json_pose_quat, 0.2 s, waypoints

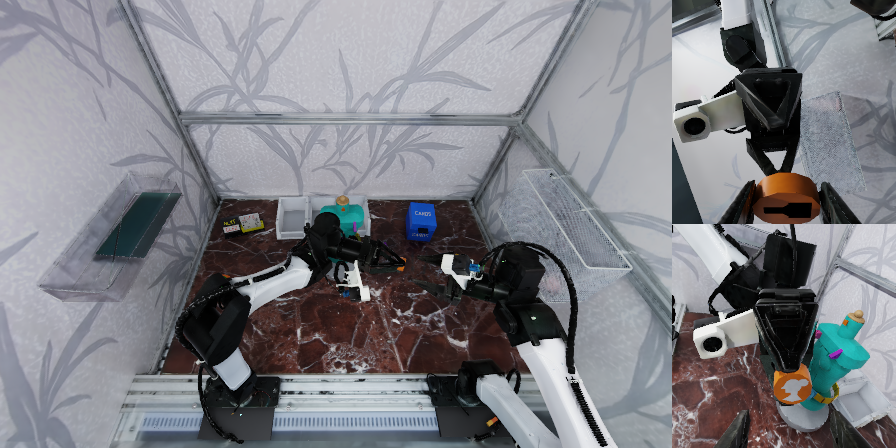R 194 -141 338, 38 91 -16, 90 -33 28, 49. L 215 -93 330, -34 -94 3, 26 -12 -96, 37. Camera -120 57 887, 63 -1 -77, 0 -100 1
{"right": {"position": [0.194, -0.141, 0.338], "rotation": [0.278, -0.569, -0.508, -0.585], "gripper": 0.049}, "left": {"position": [0.215, -0.093, 0.330], "rotation": [0.022, -0.217, -0.664, 0.716], "gripper": 0.037}}

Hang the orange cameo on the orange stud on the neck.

{"right": {"position": [0.206, -0.125, 0.336], "rotation": [0.296, -0.565, -0.508, -0.579], "gripper": 0.050}, "left": {"position": [0.216, -0.094, 0.329], "rotation": [0.022, -0.215, -0.664, 0.716], "gripper": 0.026}}
